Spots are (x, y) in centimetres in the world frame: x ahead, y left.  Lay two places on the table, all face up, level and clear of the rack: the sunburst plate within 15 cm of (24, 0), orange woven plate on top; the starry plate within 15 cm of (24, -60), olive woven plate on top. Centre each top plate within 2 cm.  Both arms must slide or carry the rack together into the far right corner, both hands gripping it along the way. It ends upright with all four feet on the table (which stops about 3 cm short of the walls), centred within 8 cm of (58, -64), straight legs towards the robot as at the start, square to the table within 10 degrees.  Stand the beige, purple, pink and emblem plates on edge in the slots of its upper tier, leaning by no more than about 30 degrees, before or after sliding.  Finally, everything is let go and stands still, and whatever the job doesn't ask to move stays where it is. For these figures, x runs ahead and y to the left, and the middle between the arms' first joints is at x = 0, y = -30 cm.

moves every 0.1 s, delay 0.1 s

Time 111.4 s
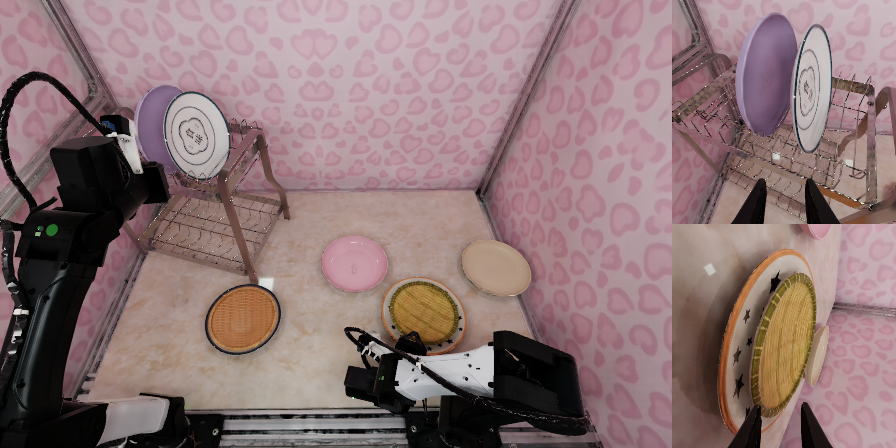C551 R546703324537547580520412543026 L411610373488537592599501512030

R503478481496505498500
R509483484496505497500
R510487487496505496500
R512493491496505496500
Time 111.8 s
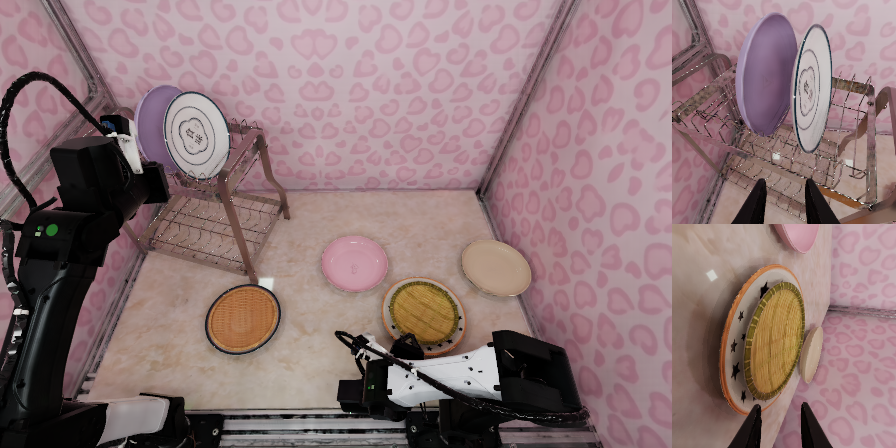C551 R543697321536548580521412543026 L411610373488537592599501512030

R511497493496505497500
R509499494496504497500
R508500494496504498500
R507500495496504498500
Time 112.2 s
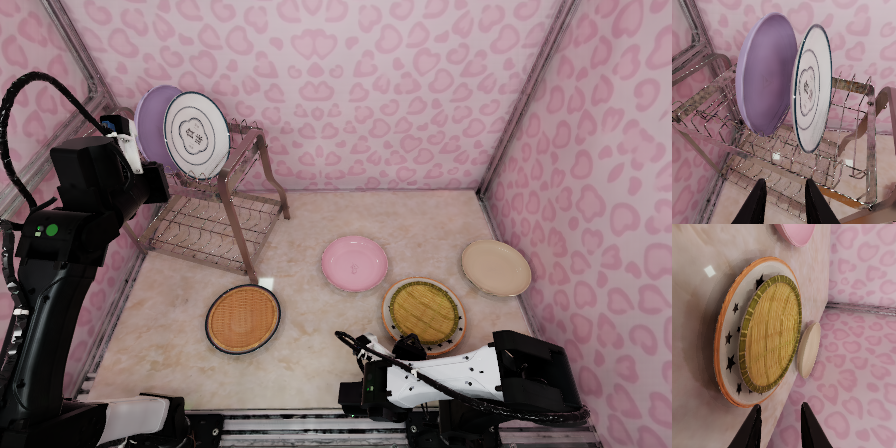C551 R544696321537547580520412543026 L411610373488537592599501512030

R506500495496503498500
R505500496497503498500
R505501497498502499500
R503501498
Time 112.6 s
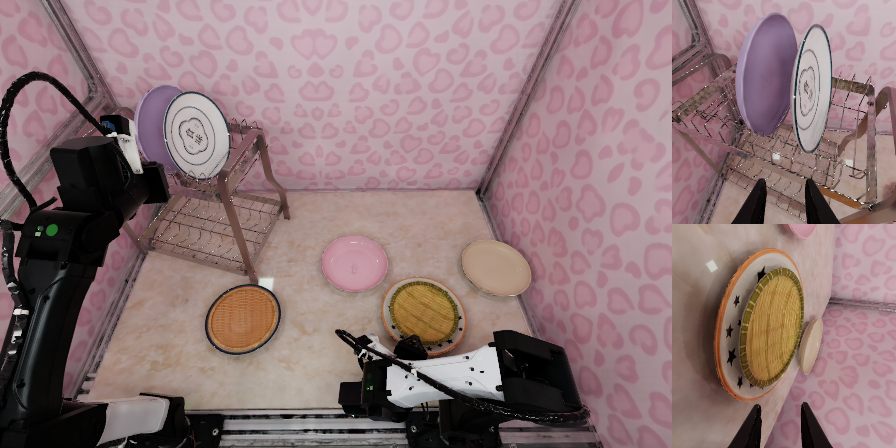C551 R546696319540549577521413545026 L411610373488537592599501512030

hold
hold
hold
hold
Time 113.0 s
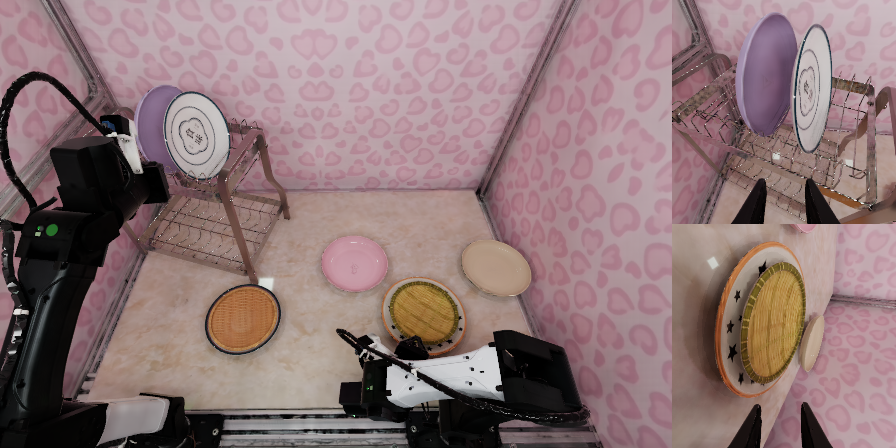C551 R546696319541550577521413545026 L411610373488537592599501512030

L502504495498500498505
L505508490497499497505
L514515481494499495509
L522521473493500494506
L518519474493499494500
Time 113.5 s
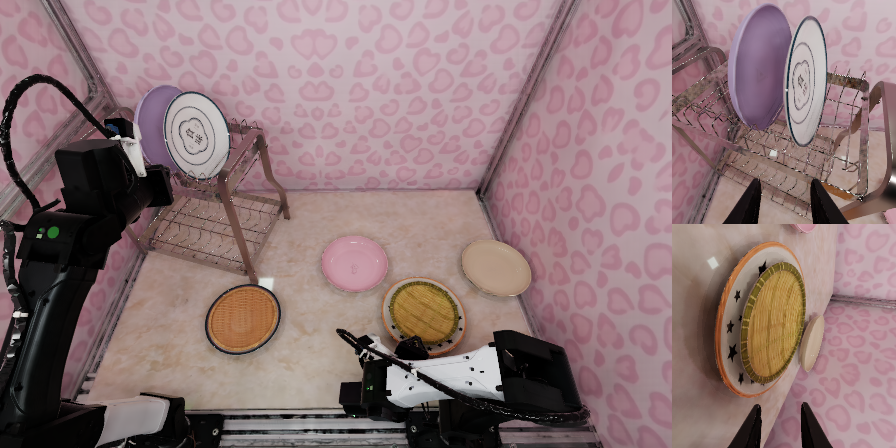C551 R546696319541550577521413545026 L416613369492540591600498509040

L517522477493498494500
L521524480493498494500
L527529480492499494500
L529530483492500494500
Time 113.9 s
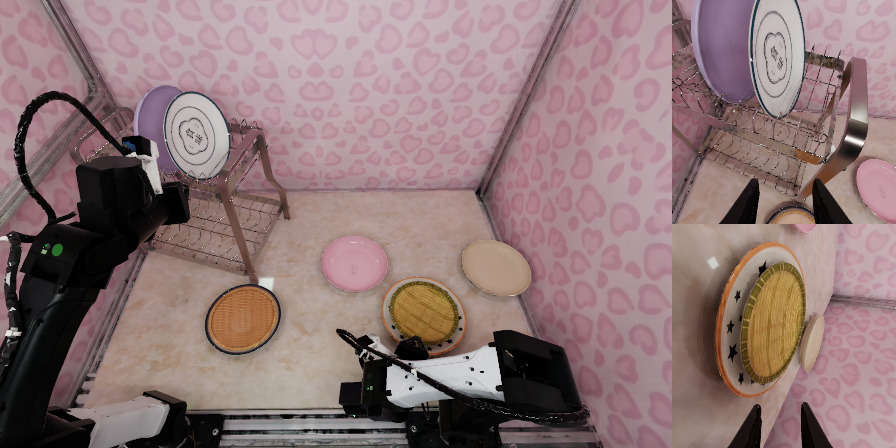C551 R546696319541550577521413545026 L426619363499546589600492505040

L527528488493499494500
L528528491494499494500
L519522494495498495500
L519522497495499496500
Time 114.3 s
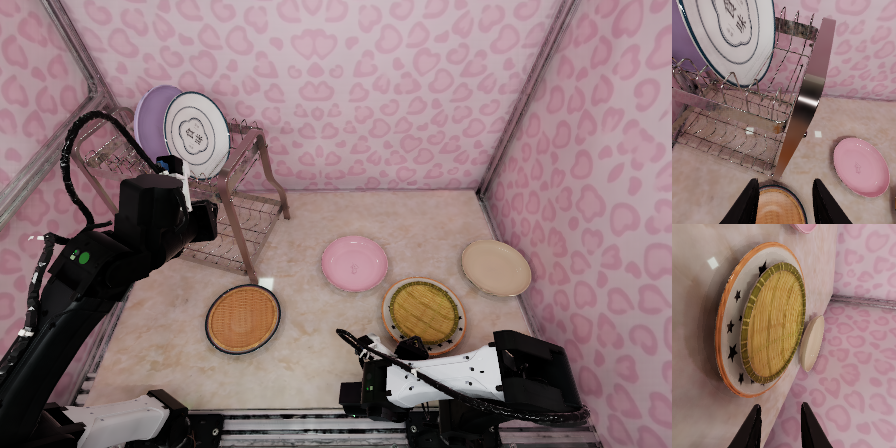C551 R546696319541550577521413545026 L438627359506552585599487500040

L522523500495499495500
L529528502494501496500
L526525504495501496500
L526525506496500496500
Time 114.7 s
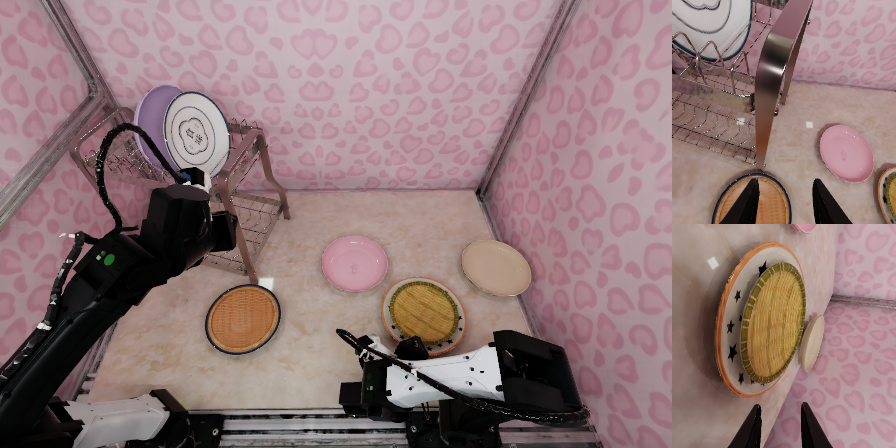C551 R546696319541550577521413545026 L446634358511557582599483498040

L527525507496500495500
L533528507495502495500
L527524507495501496500
L527526508495502495500
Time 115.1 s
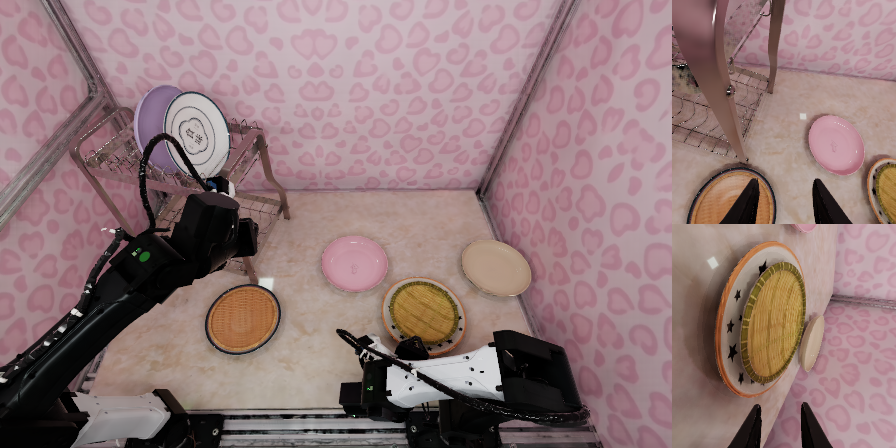C551 R546696319541550577521413545026 L455642360515560578598480497040

L528527509494502494500
L532532510493503493500
L528528508494503495500
L527530509494503494500
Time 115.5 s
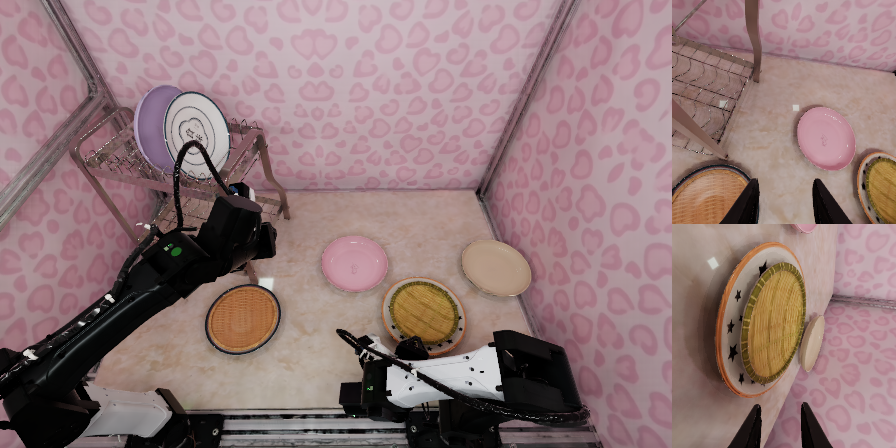C551 R546696319540550577521413545026 L463651362520565574597475495040

L526530511494503493500
L529534514492503493500
L524531512493503494500
L523532513493503494500
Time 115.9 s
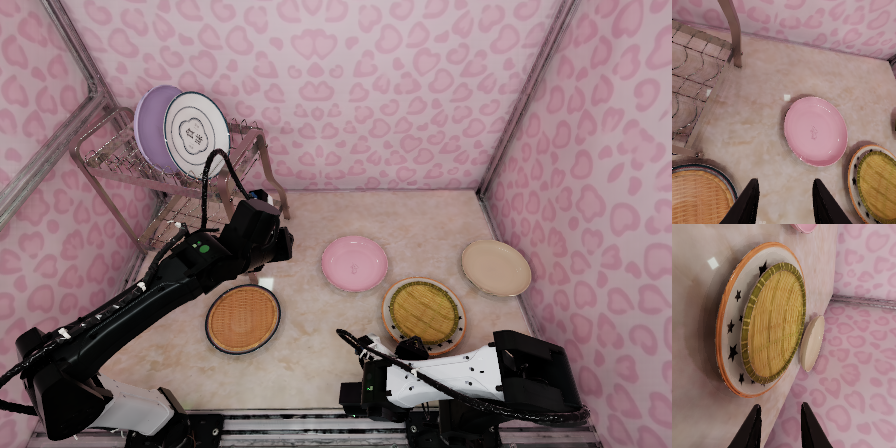C551 R546696319540550577521413545026 L471660365526569568595470493040

L520532515493502493500
L521536519492502492500
L517533516492502493500
L516535515491502493500
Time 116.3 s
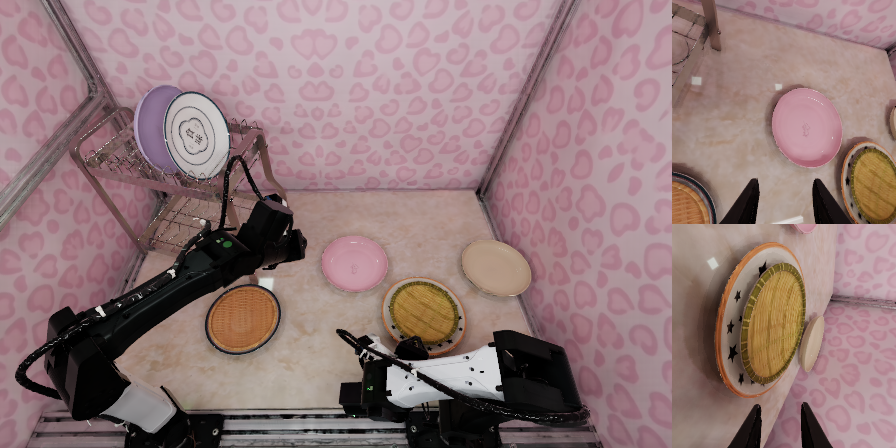C551 R546696319540549577521413545026 L477670370532572562593464494040

L516534517491502491500
L517539520491502491500
L513535516492502492500
L510537514491501493500
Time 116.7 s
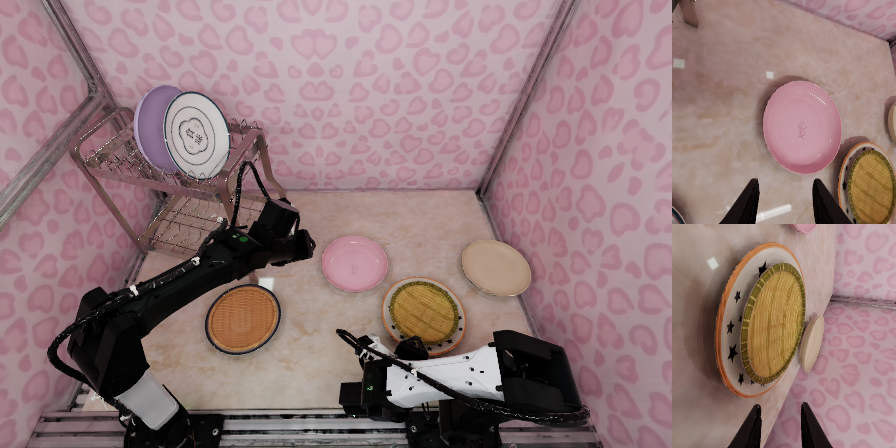C551 R546696319540549577521413545026 L481681376539574555590457495040

L507537515491501493500
L505541518490500493500
L504537515491500495500
L503533511491500495500
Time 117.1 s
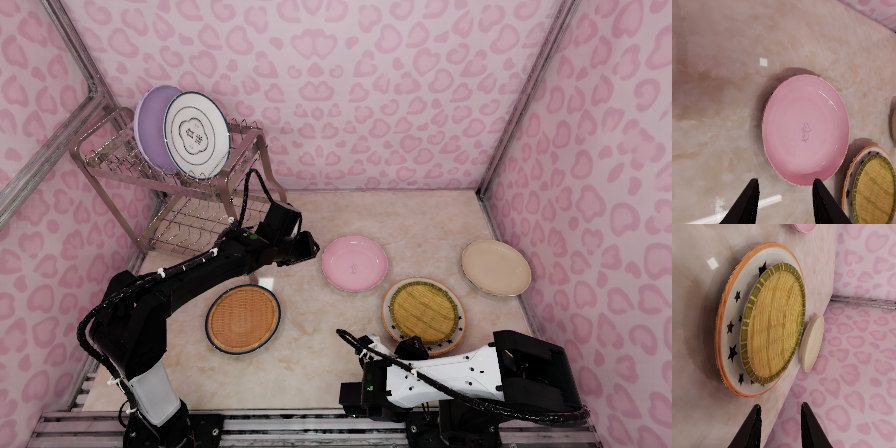C551 R546696319540549577521413545026 L482692381542577548588452500040

L504526509493500495500
L503522510494499495500
L502520509495499496500
L502517508495499496500
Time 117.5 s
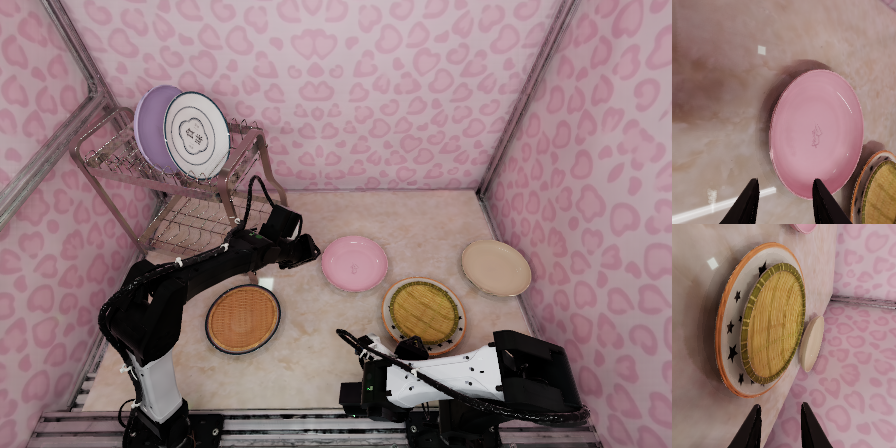C551 R546696319540549577521413545026 L483700383545578543586449503040

L502513507496499497500
L501510507497499498500
L502509507497499498500
L502508507498499497500
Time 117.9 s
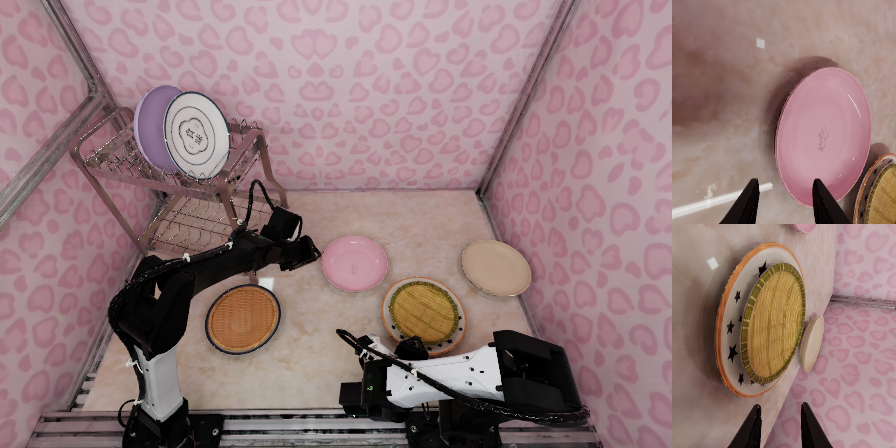C551 R546696319540549577521413545026 L483703383547579540585447505040

L502509508497499497500
L501510507497499497500
L500509505497500498500
L500506504
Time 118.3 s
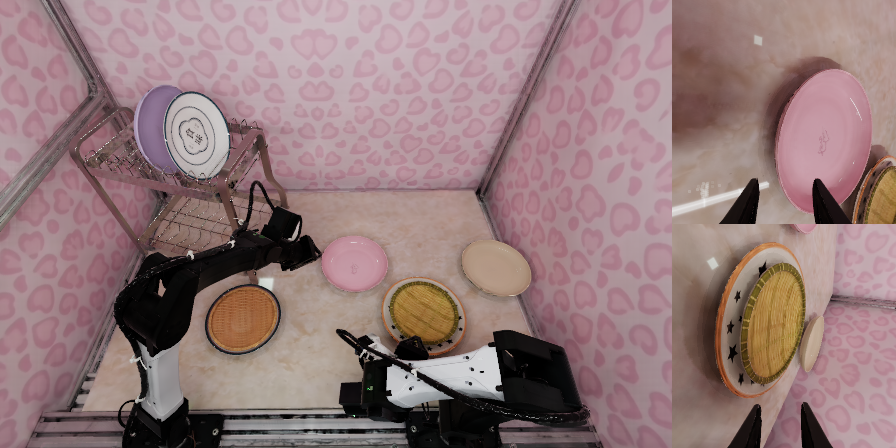C551 R546696319540549577521413545026 L483705385548579539583445507040

L501503503
L501503503
L501503503
L500503503
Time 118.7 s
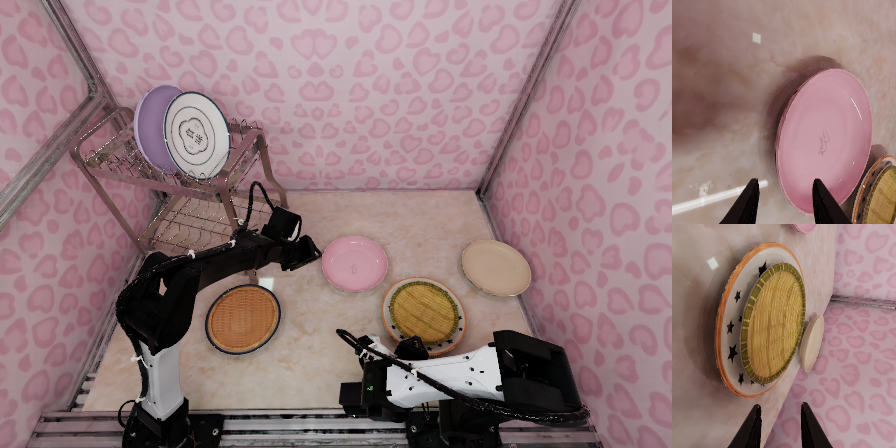C551 R546696319540549577521413545026 L484706385549578538583445506040

L499502502
hold
hold
hold
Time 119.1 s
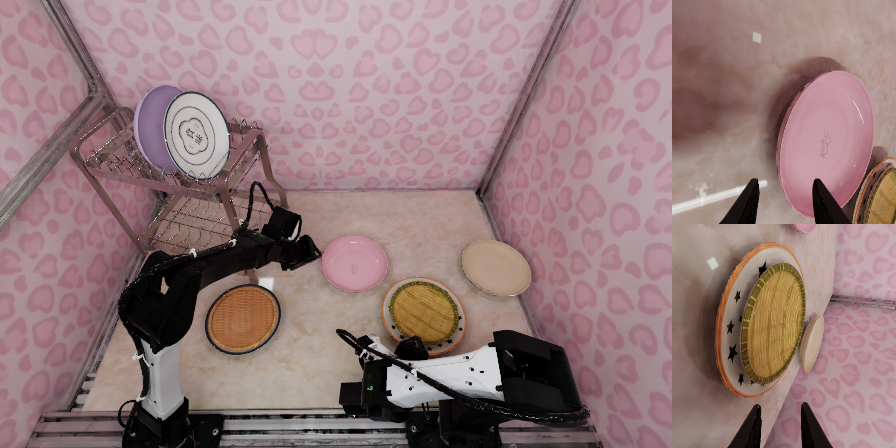C551 R546696319540549577521413545026 L483706386549578538583445507040

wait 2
L502503500
L504507500
L508514500
L513520501
L516523501501499500495
L520525500501500500495
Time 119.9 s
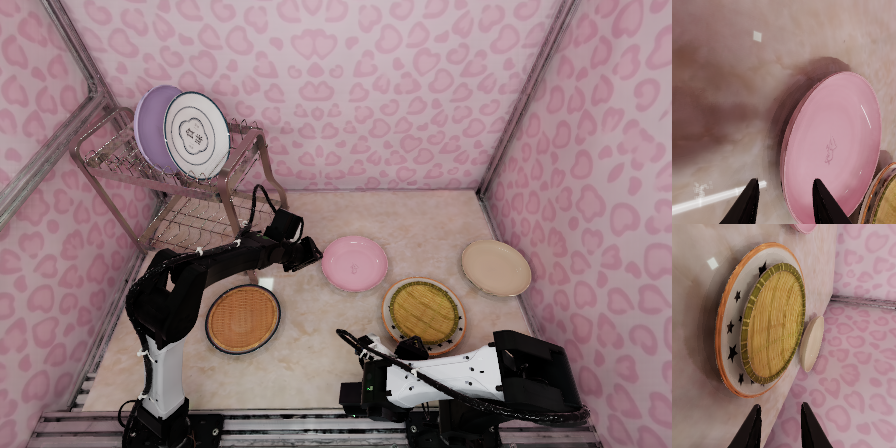C551 R546696319540549577521413545026 L486712386549579537583444508038

L518519500502500500490
L515514502502499500492
L510507503502499500494
L507502504
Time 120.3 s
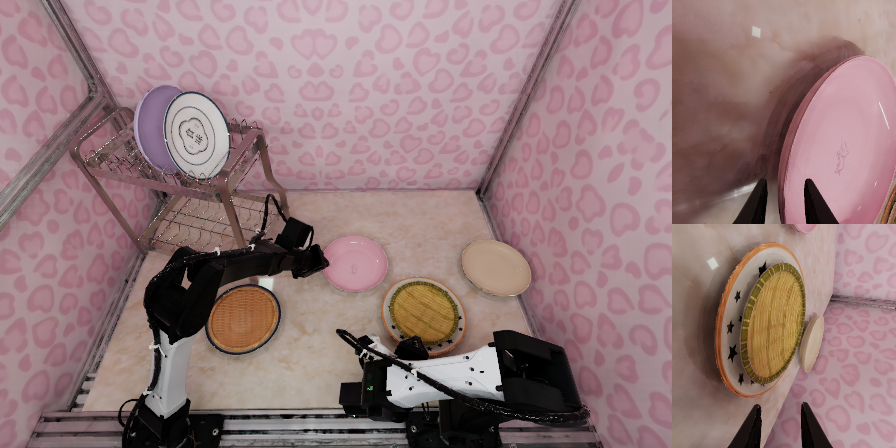C551 R546696319540549577521413545026 L490718386550579536583444508027

L505500503502499501491
L503499502502499501491
L503500500502499501495
L502501499
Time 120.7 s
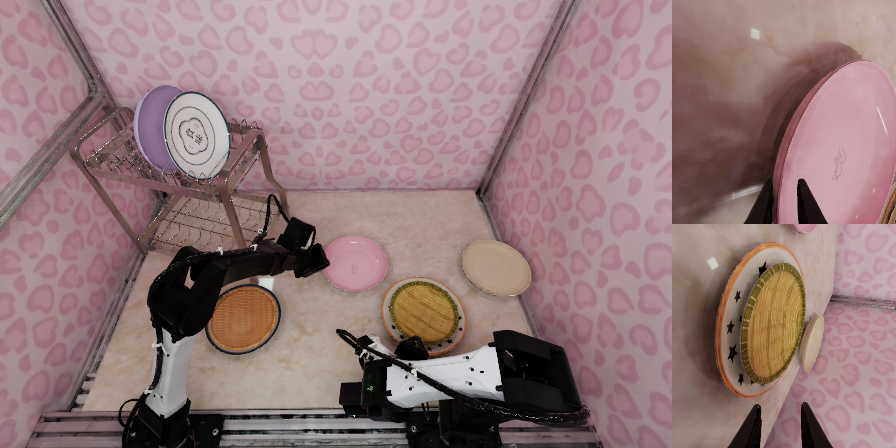C551 R546696319540549577521413545026 L491718387550578537582444508018

L502501499
L502501498
L501502498500500501481
L499502499500500501481
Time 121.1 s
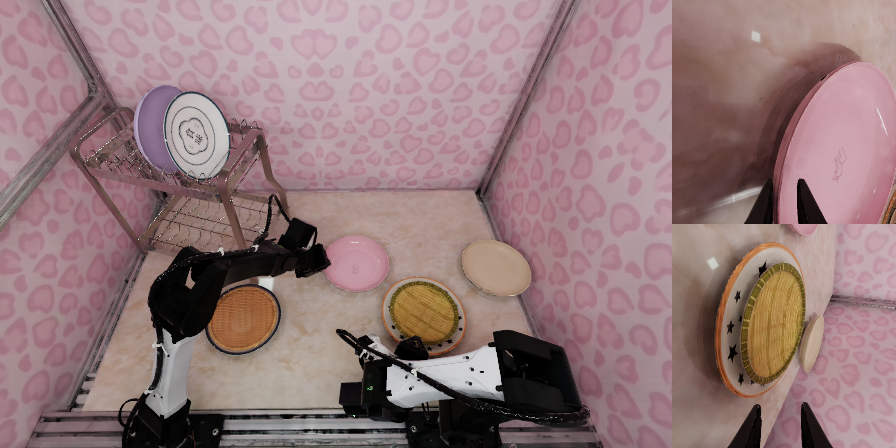C551 R546696319540549577521413545026 L492718387549578538583444508006

L499502499500500500494
L499501499500500500494
L499501499500500500494
L499498499
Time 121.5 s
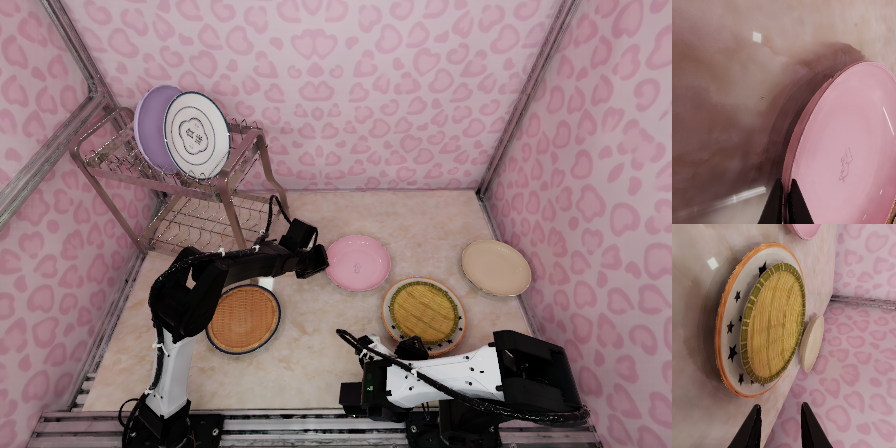C551 R546696319540549577521413545026 L492718387548579538583445508006

L500494499
L500486500
L500477499
L500469499
L500461499
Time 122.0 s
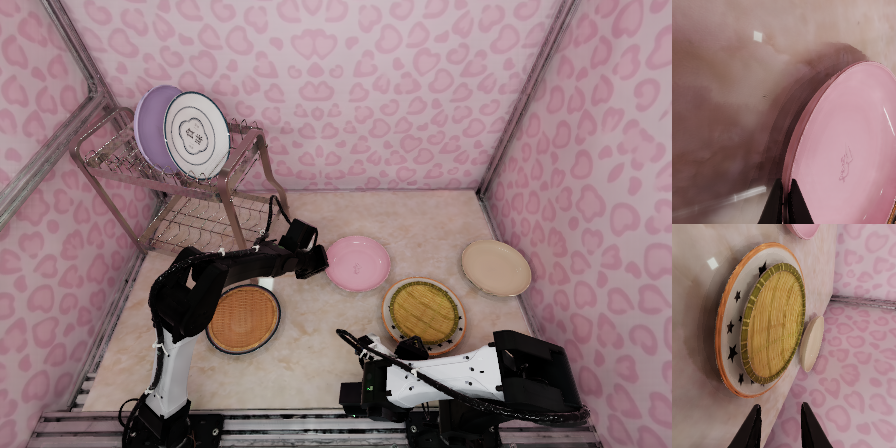C551 R546696319540549577521413545026 L491718386548579537584446509006

L500459500
L501458502503500498494
L502463503503500497494
L502469502503500497494
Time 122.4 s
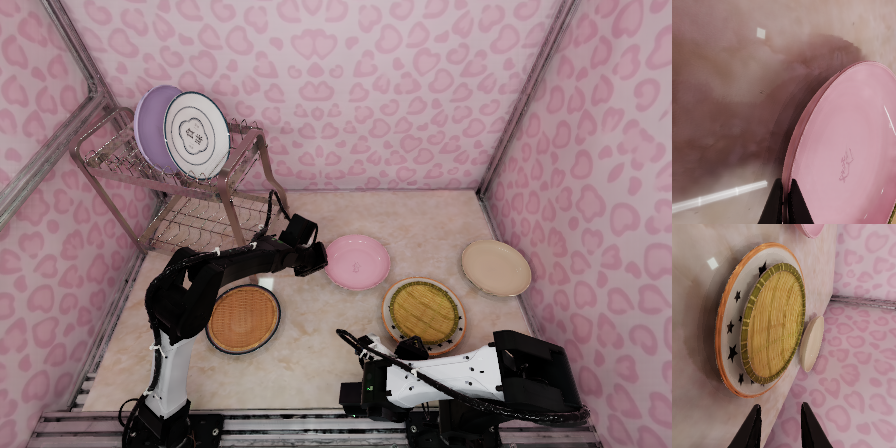C551 R546696319540549577521413545026 L491714386547581536584447509006

L502472502503500497494
L502473503503500497494
L502472503503500497494
L502472503504500497494
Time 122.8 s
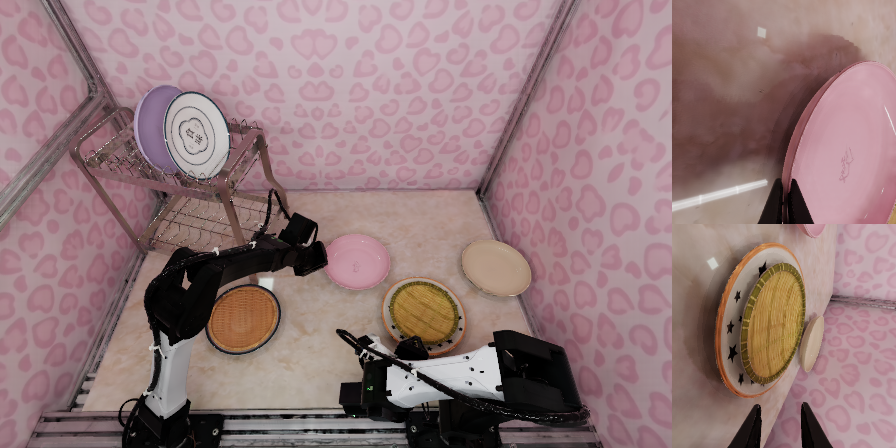C551 R546696319540549577521413545026 L491714385546581535584447510006

L502474504504500497494
L502481504503500498494
L501492503
L500502500
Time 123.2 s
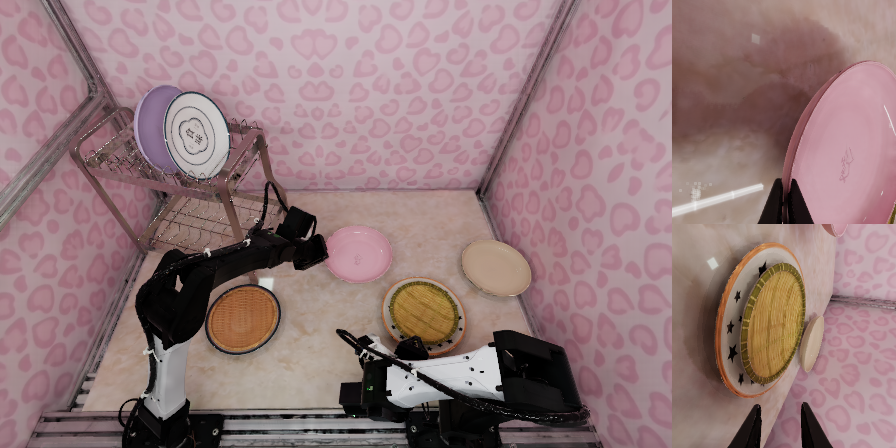C551 R546696319540549577521413545026 L492705387549578540583444507006

L499507497
L499506498
L499506499
L500505499
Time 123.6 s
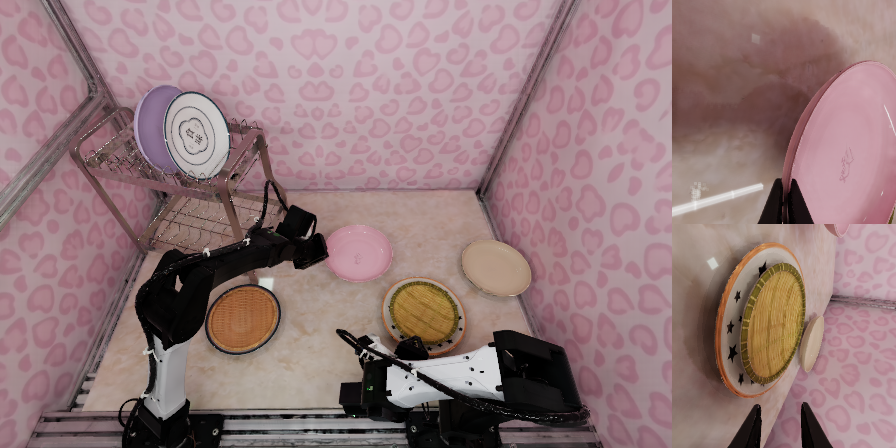C551 R546696319540549577521413545026 L492706387549578539583445508006

L500505499
L500505499
L499505500
L499505500
L500505499
L496501500501499503494
L491498501503497506494
L484484500507494510494
L480470499511492514494
L476447496516491516494
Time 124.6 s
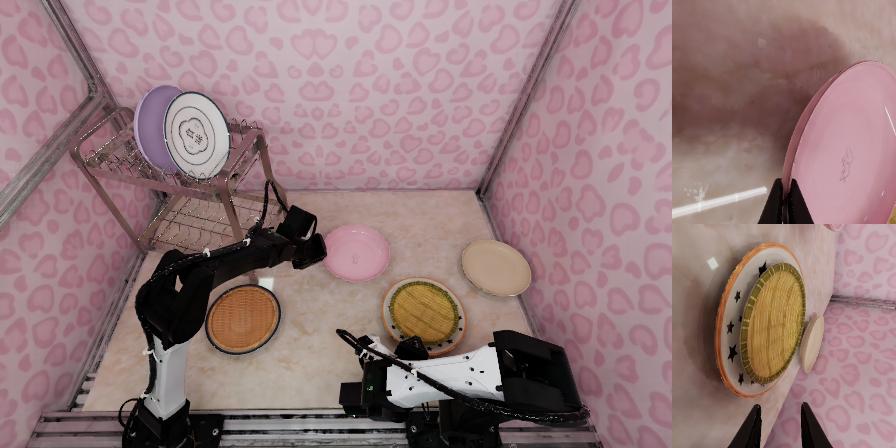C551 R546696319540549577521413545026 L489705387541581543586451510006

L473428495520491516494
L470418496523490516494
L468417497523490516494
L467418497522490517494
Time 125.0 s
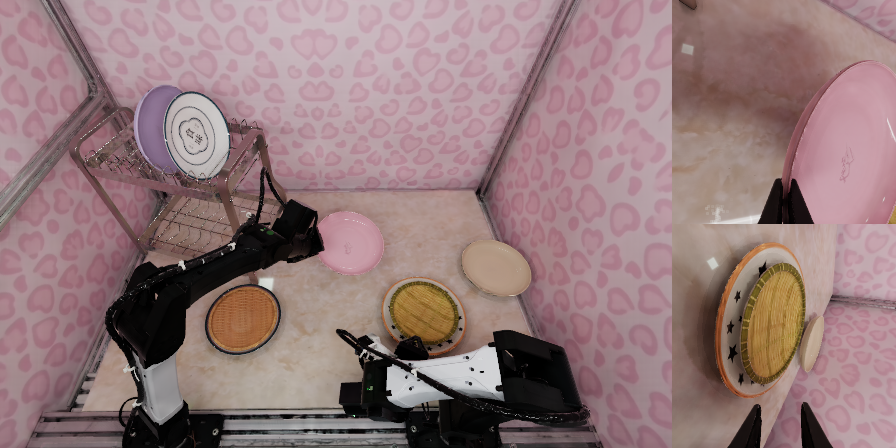C551 R546696319540549577521413545026 L483685384527575560591460508006

L466419496522490517494
L464418495522489517494
L462417493522489517494
L461416492522489516494
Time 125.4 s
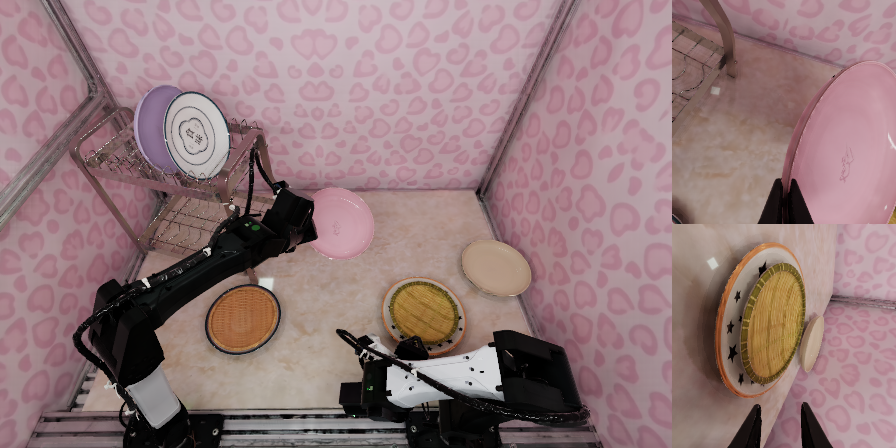C551 R546696319540549577521413545026 L476662383513564576596471508006

L460416491522489516494
L459416490521488516494
L460416489521488516494
L459417489520488516494
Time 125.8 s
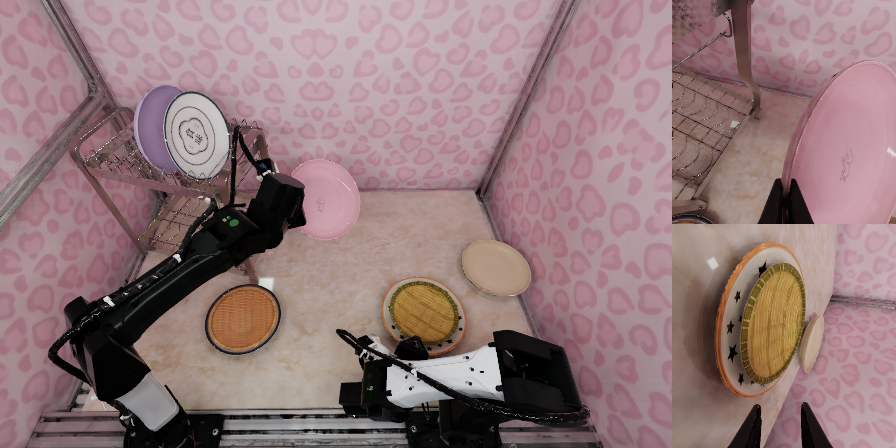C551 R546696319540549577521413545026 L468639381500548588598481511006

L458418487520488516494
L457417486520487516494
L457417485519487516494
L457416485519486516494
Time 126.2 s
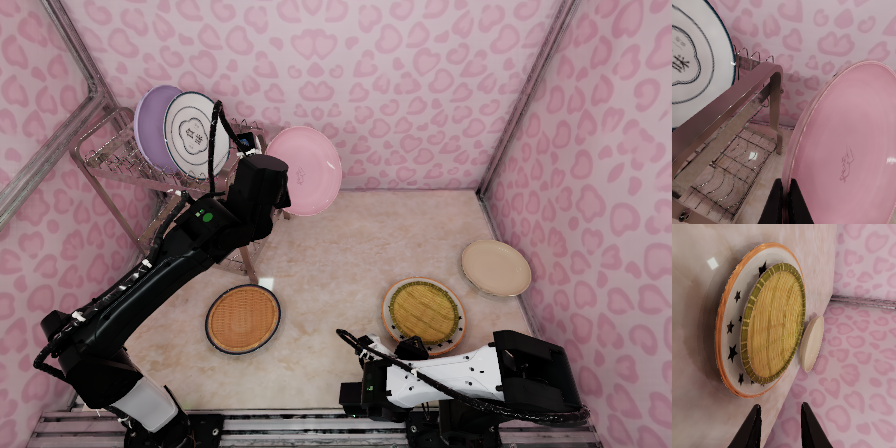C551 R546696319540549577521413545026 L459618379486530594598493516006

L467437488514489511494
L466437487514489510494
L462436488514488512494
L456427487515486513495
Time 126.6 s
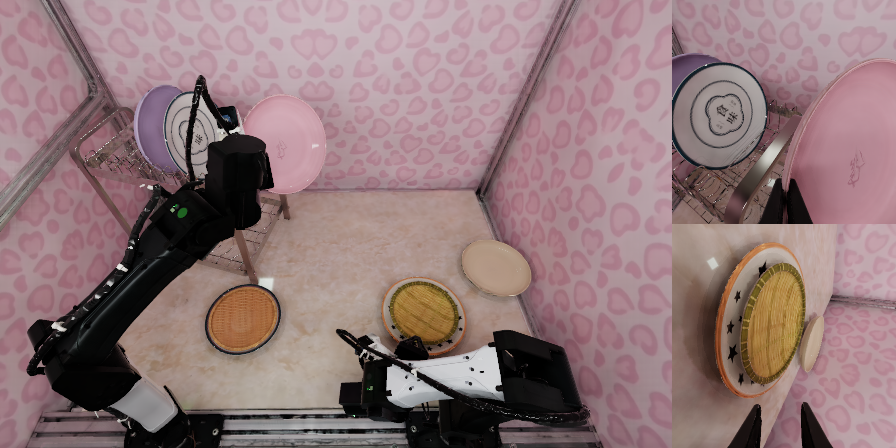C551 R546696319540549577521413545026 L452601377477516596597503523005

L450427489514483514495
L445431491513481514495
L449450498508480515495
L456468505503480516495
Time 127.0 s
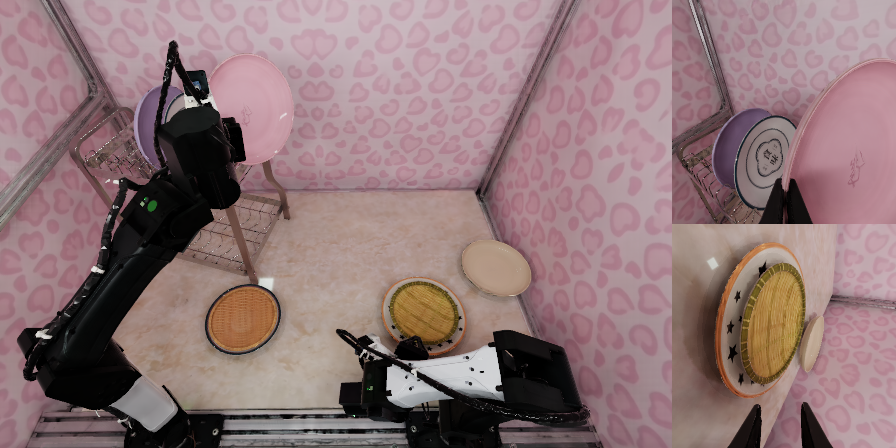C551 R546696319540549577521413545026 L438581376461499592591511539005

L467489513498482516495
L476504520494483515495
L486515523492487512495
L493521522492491510495
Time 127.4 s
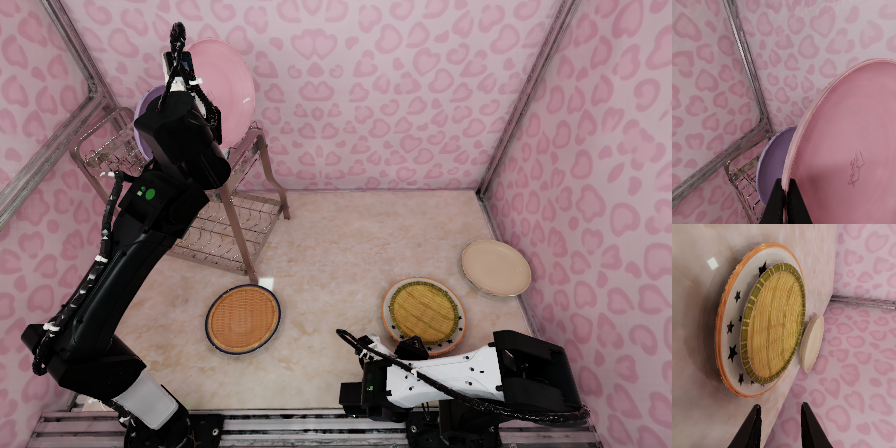C551 R546696319540549577521413545026 L429579380446495584581525554005

L496521519492494508495
L497514512495496505495
L497510509497497503495
L498510508497498502495
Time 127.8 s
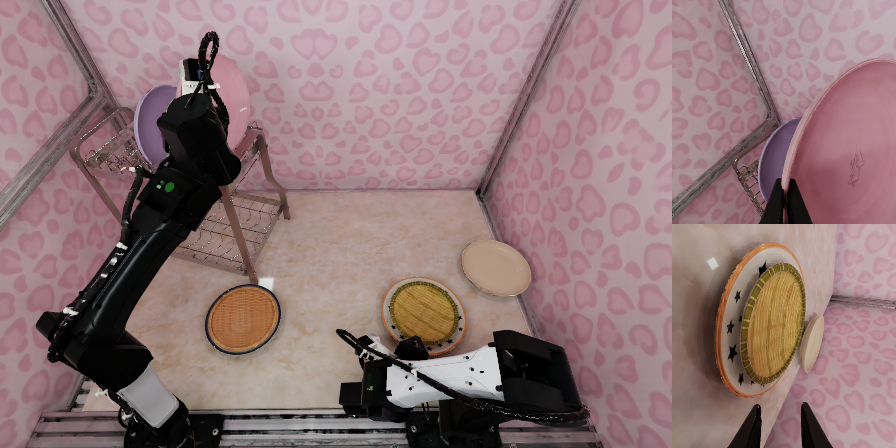C551 R546696319540549577521413545026 L429585385443497582577534555005

L499512509497498502495
L499512509497499501495
L500513510496499501495
L500512509497499501495
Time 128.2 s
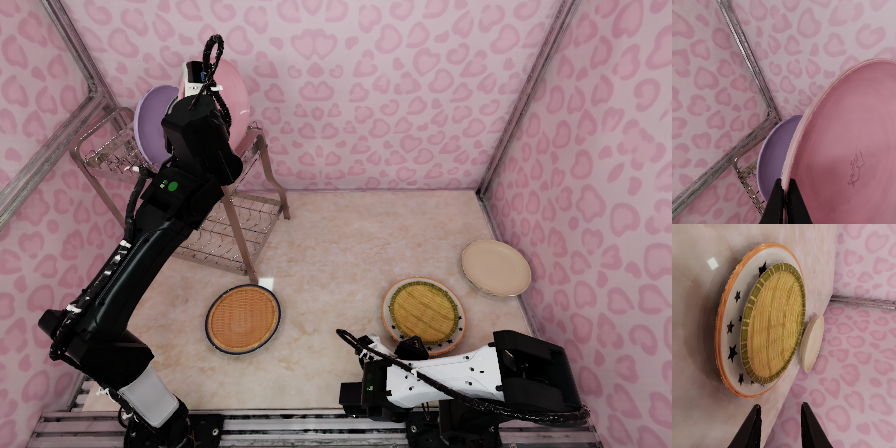C551 R546696319540549577521413545026 L428587386442498581576536555005

L500511509497500501495
L500510508
L500509506498500501495
L500508506
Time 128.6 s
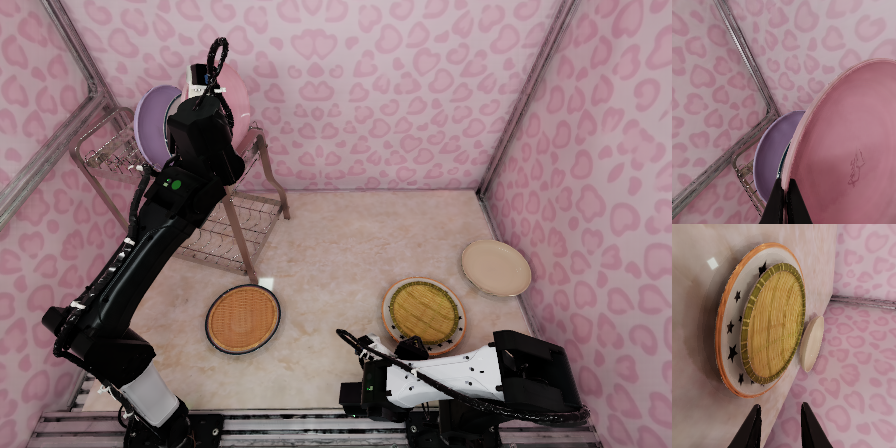C551 R546696319540549577521413545026 L428589388442499581575538554005

L500505505
L500504504
L500504504
L500504504
L500504504
L501504503
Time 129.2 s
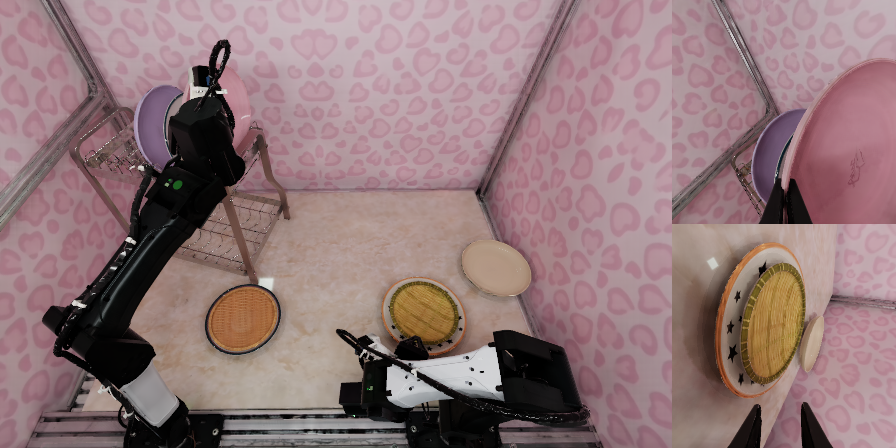C551 R546696319540549577521413545026 L428589388442499581575538554005

L501503502
L501501501
hold
hold
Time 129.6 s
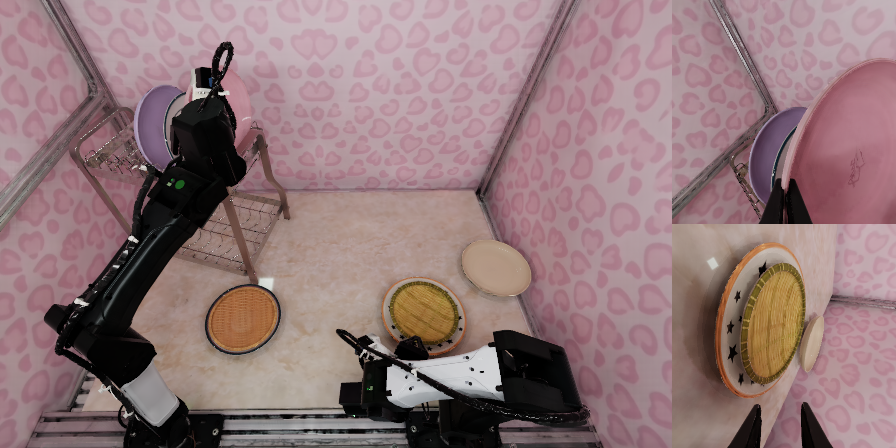C551 R546696319540549577521413545026 L428591389442500581575539554005

hold
L499499499500499500495
L499500499501498500495
L498501499500495502495
L497503499500493503495
L497506499499492505495
L497509499498492505495
L498512498496494504495
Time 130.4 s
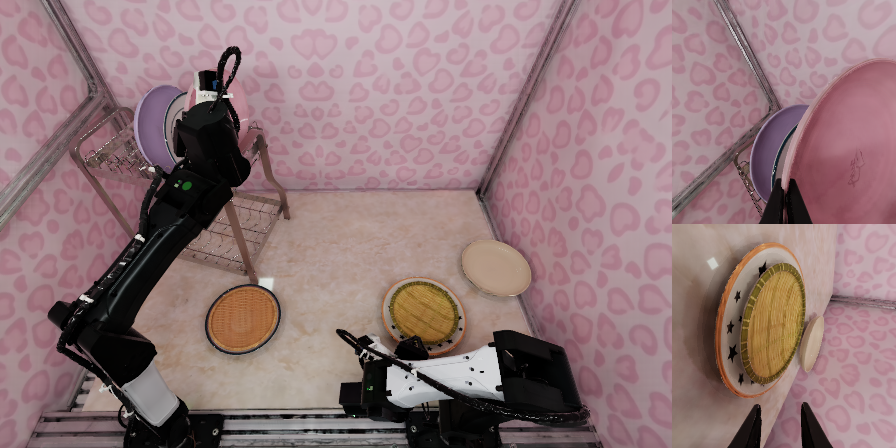C551 R546696319540549577521413545026 L428594390438499578570543557005

L499512497496496503495
L500513497496498502495
L500514498496498502495
L499510496497499501495
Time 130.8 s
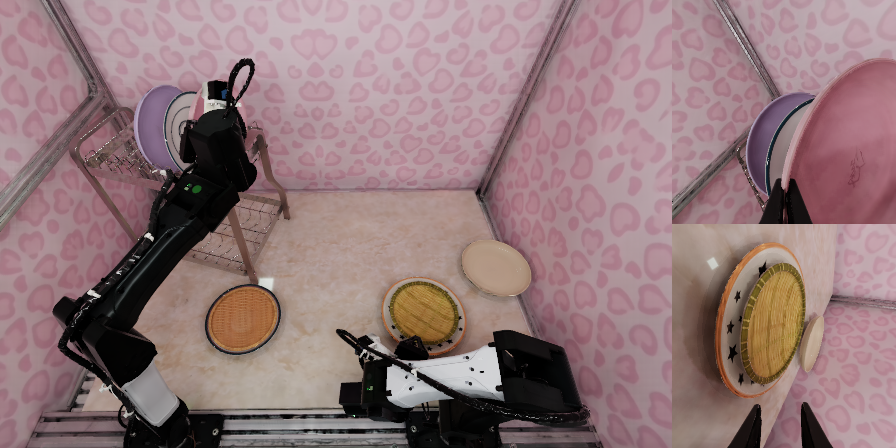C551 R546696319540549577521413545026 L428599391436500577567548556005

L498504495
L497503494
L497503493500499500495
L498504493
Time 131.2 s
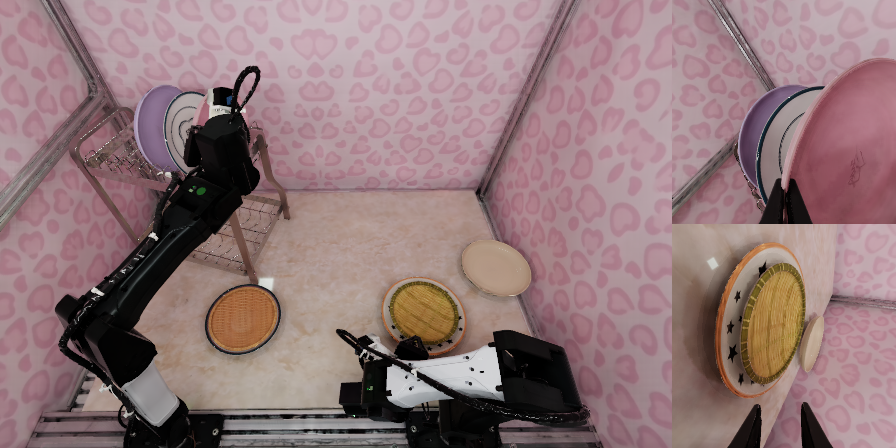C551 R546696319540549577521413545026 L429602392436501577567549556005

L497502492
L497500492
L496500492
L497500493
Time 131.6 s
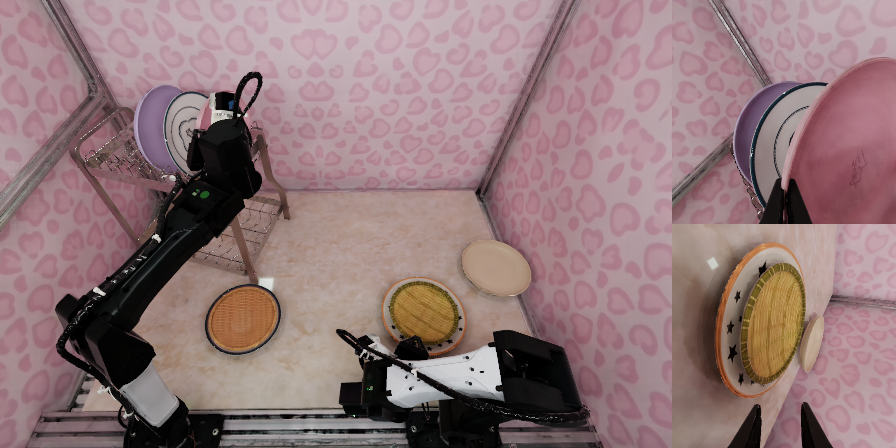C551 R546696319540549577521413545026 L429603392436501577568547556005

L497500493
L497499493497499502495
L497499493497499502495
L497499494497499502495
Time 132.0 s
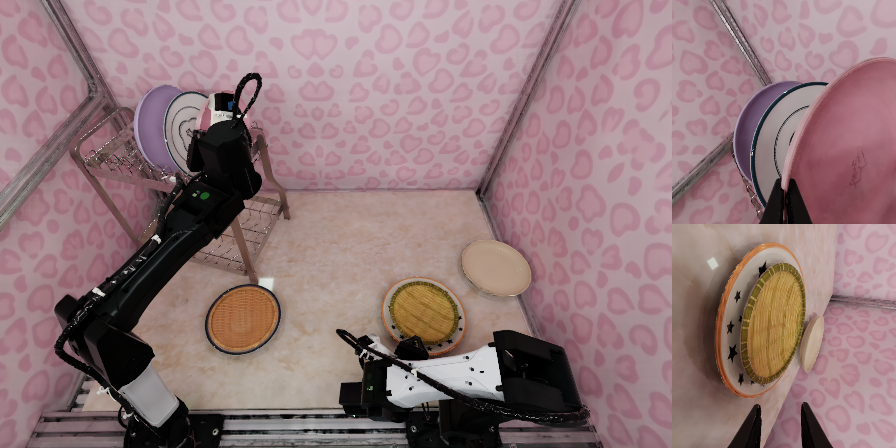C551 R546696319540549577521413545026 L429603391436501577568547556005

L497499494497499502495
L497499494497499502495
L498499494497499502495
L497499495497499502495
L497499496498499502495
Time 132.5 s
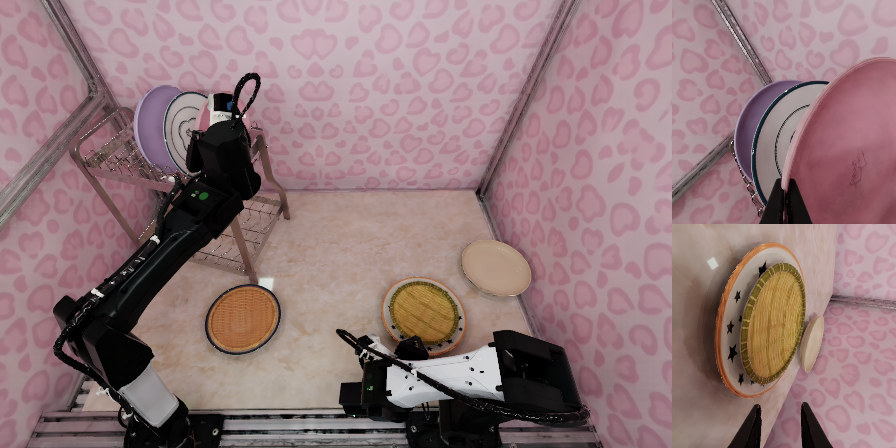C551 R546696319540549577521413545026 L428603391435501576568547556005

L498499497
hold
L502500502
L502501503
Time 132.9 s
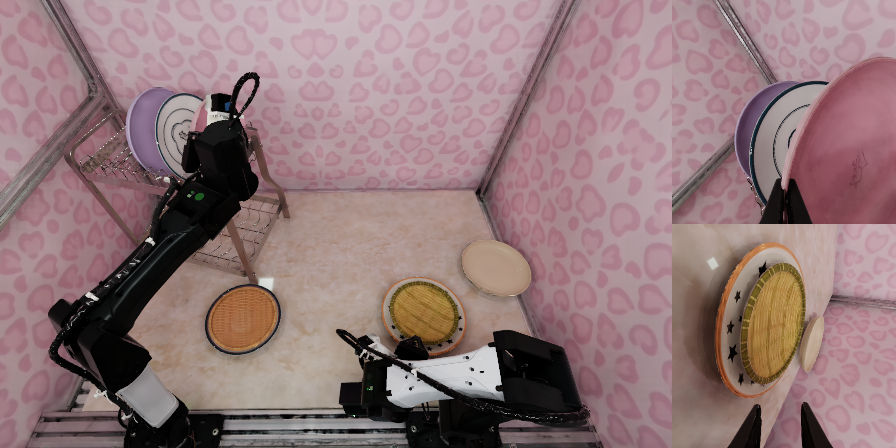C551 R546696319540549577521413545026 L427603389434502575566550556005

L502501503
L502501503
L502501503
L502501503
L502501503
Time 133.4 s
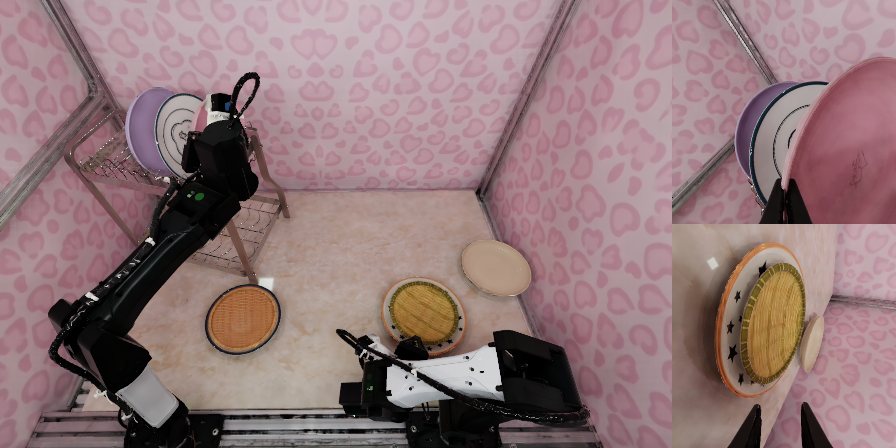C551 R546696319540549577521413545026 L427603389434502575566550556005

L502501502
L502501502501500499514
L501501502501500499513
L501501502501500499511
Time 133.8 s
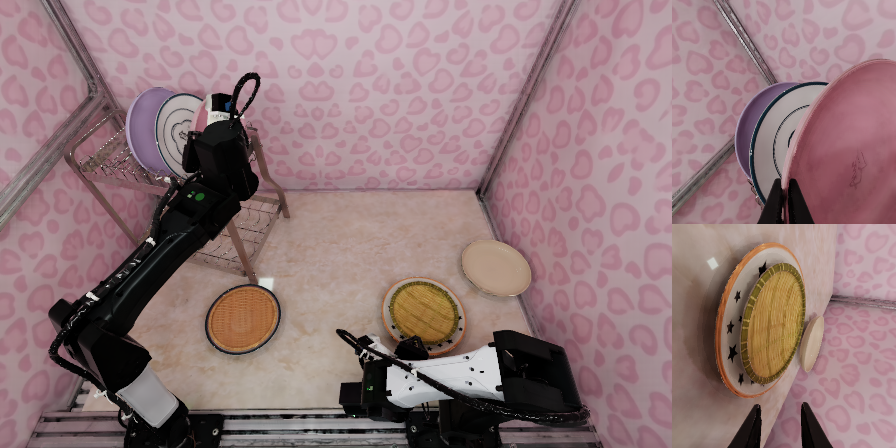C551 R546696319540549577521413545026 L427602389434501575566550556017

L501502502
L501502502
L501502502
L501502501499500500512
